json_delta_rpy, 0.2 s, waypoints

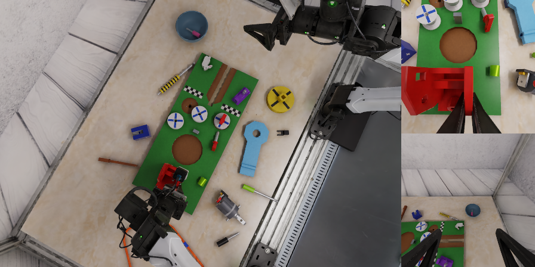R 360 -311 316, 91 -3 -42, -3 -100 1, 93. L 353 164 87, 1 -51 -86, -100 -1 0, 8. Camera 318 72 845, 6 -12 -99, -89 -46 0

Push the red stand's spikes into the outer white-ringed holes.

{"right": {"position": {"x": 0.0, "y": -0.2, "z": 0.0}, "rotation": {"roll": -0.1, "pitch": 0.0, "yaw": -0.1}}, "left": {"position": {"x": 0.4, "y": 2.6, "z": -5.3}, "rotation": {"roll": 0.0, "pitch": 0.1, "yaw": -0.1}, "grip": 0.00}}
